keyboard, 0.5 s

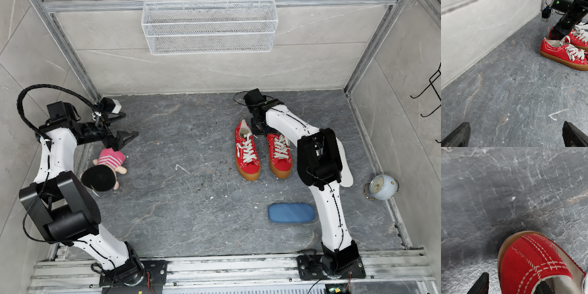R 184 858 618, 26 88 39, 96 -27 -4, 42. L -301 674 503, 72 42 56, 60 4 -80, 89. Camera 900, 0 85 53, 100 1 0

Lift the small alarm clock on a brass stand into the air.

R> a11 r61 s24 i3 q2 j4
